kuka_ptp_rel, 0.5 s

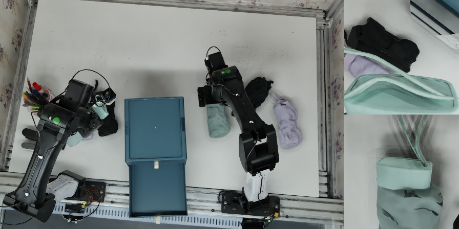R joints 22 113 91 -68 -1 13, 341 -159 83, 0 1 -100, 17 -99 -1, 86. L joints -18 71 88 -90 3 29, 206 226 263, 26 -14 -95, -72 -69 -10, 48. Camera -83 -37 1455, 26 2 -97, 8 -100 0

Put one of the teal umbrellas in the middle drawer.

R: PTP_REL {A1 0.07, A2 0.17, A3 0.22, A4 -0.11, A5 -0.01, A6 0.06}
R: GRIP(87.0)
L: PTP_REL {A1 0.31, A2 0.24, A3 0.20, A4 -0.12, A5 0.27, A6 0.46}
L: GRIP(2.4)
